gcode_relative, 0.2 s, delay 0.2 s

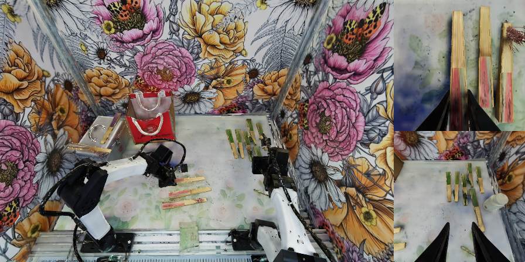R 293 -340 173, 78 0 -63, 0 -100 0, 39. L 255 49 38, 4 -43 -90, -99 -15 3, 29. Camera -134 -59 878, 65 -1 -76, -1 -100 0

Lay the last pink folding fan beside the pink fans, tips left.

T1 G91 G1 X0.0 Y0.0 Z0.0 A0.0 B0.0 C0.0 S38.8
T2 G91 G1 X-0.1 Y-0.4 Z-9.7 A0.1 B0.2 C0.0 S23.9
